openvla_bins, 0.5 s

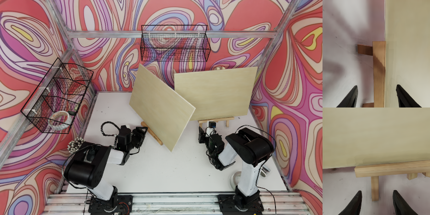R 257 125 959, -10 -60 79, 99 -2 11, 48. L -97 146 937, 49 -33 81, 30 -80 -51, 56. Camera 879, -1 -64 -77

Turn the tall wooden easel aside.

123 119 141 128 128 126 117 136 121 138 130 130 127 153
